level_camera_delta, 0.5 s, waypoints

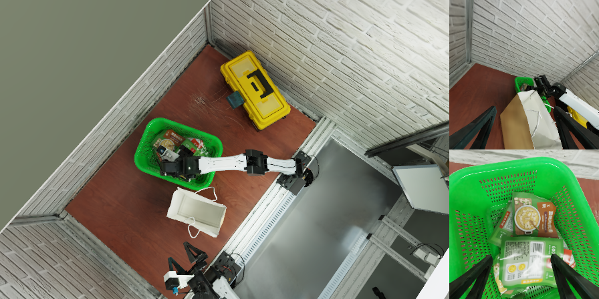R -226 1327 197, -40 82 40, 60 -9 80, 87. L -156 1051 -174, -60 21 77, 63 -47 62, 88. Camera 1443, 0 98 17, 100 0 0

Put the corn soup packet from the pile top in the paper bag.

R498524500502498496501 L500500500
